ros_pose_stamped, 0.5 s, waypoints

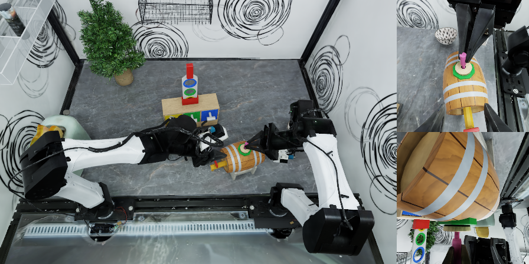R 163 -191 184, 21 73 -65, -96 29 2, 10. L 148 -96 183, 15 -84 -51, -98 -19 4, 45. Camera -199 -8 881, 51 -2 -86, -2 -100 1
right_pose: {position: {x: 0.1627, y: -0.1913, z: 0.1841}, orientation: {x: -0.538, y: 0.731, z: 0.255, w: 0.332}}
right_gripper: {position: 0.0096}
left_pose: {position: {x: 0.1483, y: -0.0962, z: 0.1834}, orientation: {x: 0.678, y: -0.546, z: 0.371, w: 0.325}}
left_gripper: {position: 0.0450}

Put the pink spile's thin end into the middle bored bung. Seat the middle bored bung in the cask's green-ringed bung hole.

right_pose: {position: {x: 0.1635, y: -0.1919, z: 0.1710}, orientation: {x: -0.537, y: 0.732, z: 0.253, w: 0.333}}
right_gripper: {position: 0.0004}
left_pose: {position: {x: 0.1487, y: -0.0966, z: 0.1830}, orientation: {x: 0.680, y: -0.542, z: 0.375, w: 0.321}}
left_gripper: {position: 0.0455}
